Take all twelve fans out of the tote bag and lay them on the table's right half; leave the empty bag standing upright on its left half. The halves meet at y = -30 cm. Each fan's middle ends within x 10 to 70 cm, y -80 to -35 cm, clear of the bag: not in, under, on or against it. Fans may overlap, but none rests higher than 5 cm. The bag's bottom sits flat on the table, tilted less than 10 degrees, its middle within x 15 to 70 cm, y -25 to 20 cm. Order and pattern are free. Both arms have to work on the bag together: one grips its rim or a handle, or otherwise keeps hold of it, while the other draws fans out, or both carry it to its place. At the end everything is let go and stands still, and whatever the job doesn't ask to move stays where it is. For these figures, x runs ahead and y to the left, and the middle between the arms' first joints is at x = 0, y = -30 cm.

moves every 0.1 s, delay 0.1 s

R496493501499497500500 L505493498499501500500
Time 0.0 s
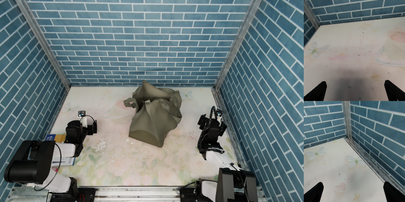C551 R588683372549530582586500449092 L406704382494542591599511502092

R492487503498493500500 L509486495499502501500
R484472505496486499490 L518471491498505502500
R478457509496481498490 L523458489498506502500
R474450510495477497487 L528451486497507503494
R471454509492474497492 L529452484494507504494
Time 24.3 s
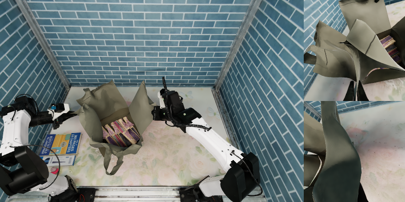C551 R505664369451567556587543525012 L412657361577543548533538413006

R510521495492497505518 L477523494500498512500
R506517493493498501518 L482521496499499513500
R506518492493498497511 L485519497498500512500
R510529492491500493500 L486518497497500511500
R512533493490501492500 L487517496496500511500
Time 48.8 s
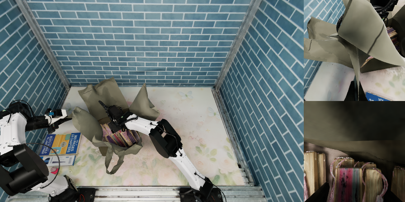C551 R448718383470584544581498559073 L405663359571550550531542414004

R499509500
R500509500
R500510500
R500509500
R500509499
R501509499
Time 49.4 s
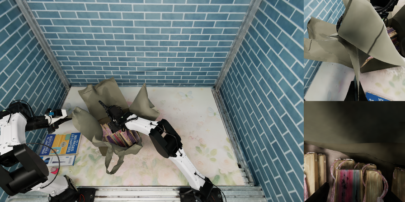C551 R448717384469584545581498559073 L405663359571550550531542414004

R501509499
R501508499
R501508499
R501508499
R501508499
R501507499
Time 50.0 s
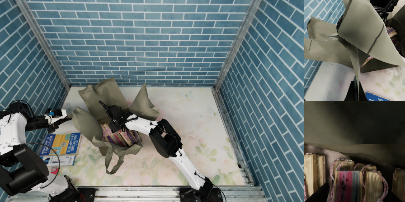C551 R448718384469584545581498559073 L405663359571550550531542414004

R501504498
R500503498
R500503498
R500503498
R500503498
R501503498
R500502498
R501502498
R500502498
R501502498
R501502498
R501499497
R502495497
R506496490498500498500
R511496483497500498500
R516497475497499497494
R520496468496499496494
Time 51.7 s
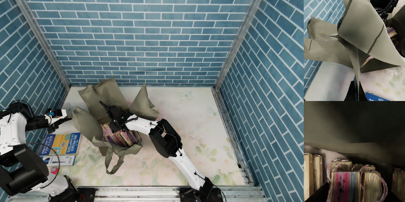C551 R449719384469583546581498558073 L405663359571550550531542414004

R522496465495499496493
R523496464494499496500
R522496466495499496495
R521496468495499496500
R516495476495500496460
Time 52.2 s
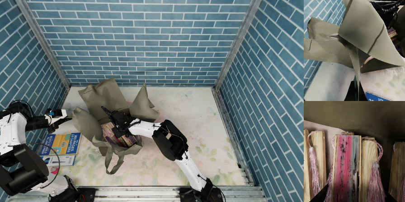C551 R454719374471585543581498559063 L405663359571550550531542414004

R513495482496500497460
R511495487497500497460
R511495487497500497460
R511495487496500497460
R511488487496500497490
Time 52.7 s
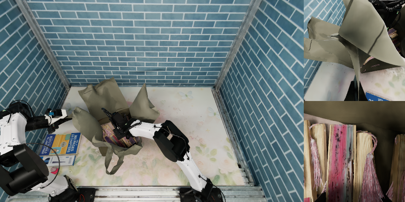C551 R455719372471586543581498559055 L405663359571550550531541414004

R510481488496500497490
R508468491497500497490 L498500502
R506455494 L498501502
R503442497 L497501502
R499431501502499502490 L497501502
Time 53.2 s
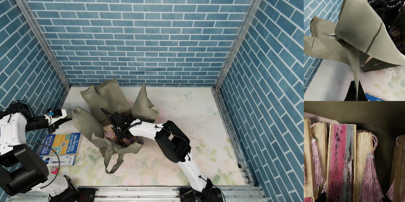C551 R458717368477590537581496559055 L406663359572549549531540414004

R496430506504500505490 L498501502
R493430510506500508490 L497501502502500503500
R492440513508501509490 L498501502
R490450515509501510490
R489457516509501510490
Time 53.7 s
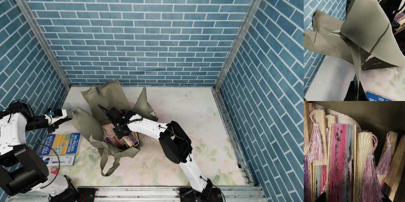C551 R460707365482593532580495560055 L405664359570550550530542415005

R487457517509501511490
R487458517509501511490
R487458517509501511490
R488461516509501511490
R490468514508501509490
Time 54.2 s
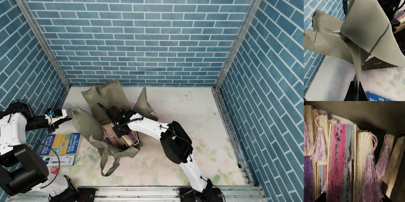C551 R459703365479592533580496560055 L405664359570550550530542415005

R492482511506500506490
R495495508503500503490
R499504505
R501507503
R501507502
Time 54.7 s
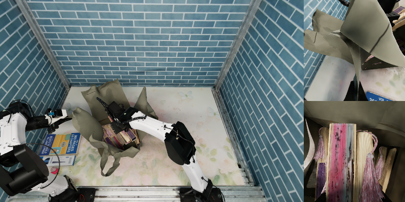C551 R456695368472588539580499560055 L405664359570550550530542415005

R501507501
R501507500
R502507500
R502507500
R501507499
R501507499
R501507499
R501507499
R501506499
R501504499
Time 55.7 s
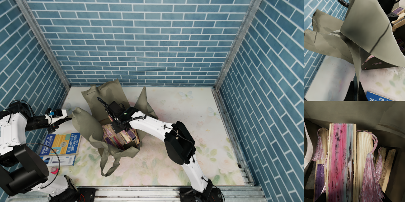C551 R457696369472588539580499560055 L405664359570550550530542415005

R501502499
R501502499
hold
hold
hold
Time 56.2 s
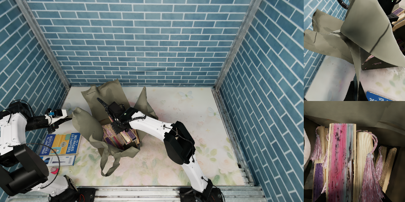C551 R457697368473588539580498560055 L405664359570550550530542415005

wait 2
R503490496500502500490
R507481493500504500490
R515462486500508500490
R523443480500512500490
R527422475501514502490
R519426480503511504490
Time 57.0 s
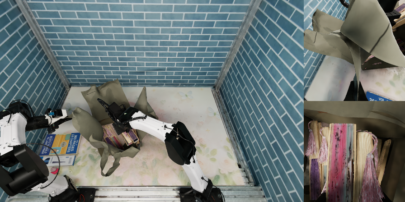C551 R461694366480590538584496555055 L405664359570550550530542415005

R523424479503512504490
R532430480503513502490
R541430480502515501490
R549425485504514502490
R540439489504511502490
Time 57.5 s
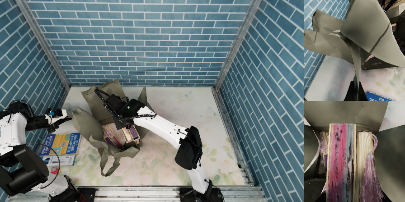C551 R467670361482588544590497543055 L405664359570550550531542415005

R543440493506510502490
R550445498506510502490
R560444503507510502490
R564448505506510503490
R562454504506508503490
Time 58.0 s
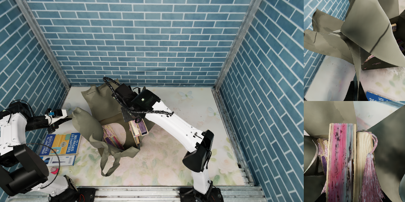C551 R481653361485585551594497533055 L405664359570550550531542415005

R556463502505506502490
R539477498503503500490
R538489497
R540495498499501498490
R546495499498501499490
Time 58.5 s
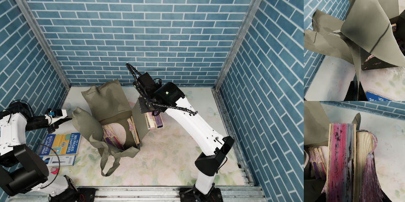C551 R499644364489582556597497524055 L405664359570550550531542415005

R536488499
R534488496501500503490
R535490496500499502490
R540493498499499502490
R531491499
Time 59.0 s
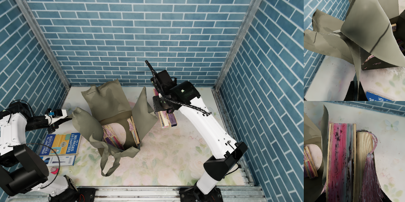C551 R516644367493584554598496519055 L405664359570550550531542415005

R530492497501499503490
R529492497501498503490
R536492499500499503490
R529490499502499503490
R527492498501498503490
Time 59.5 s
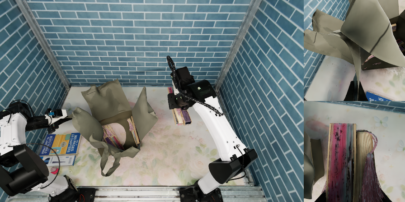C551 R532645370496585552599496513055 L405664359570550550531542415005

R528495497501497503490
R534496500501498503490
R526495499502498502490
R523497499502497502490
R522501499502496503490
